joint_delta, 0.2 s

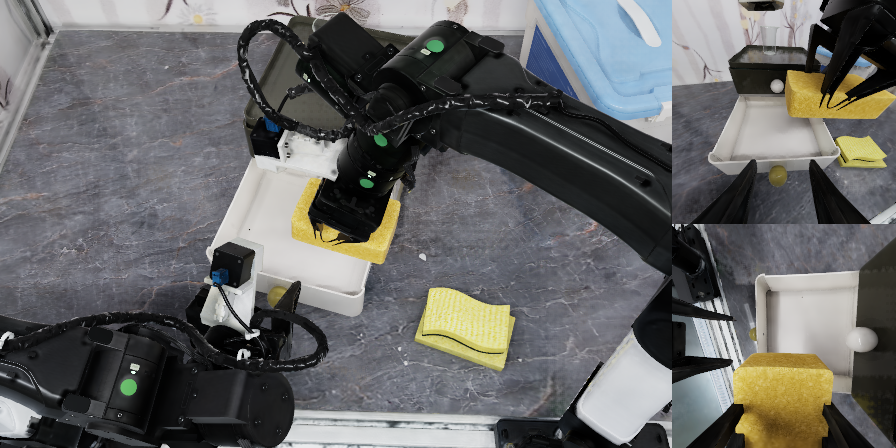R joints 50 95 93 -70 -12 -22, 203 -4 217, 1 35 -94, 96 -26 -9, 57. L joints -95 65 33 -24 -67 -56, 134 65 180, 90 -32 -31, -32 -95 4, 54. Camera -146 -26 773, 52 3 -85, 4 -100 -1

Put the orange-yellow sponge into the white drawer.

R527591583518522523495 L444595553274453251501
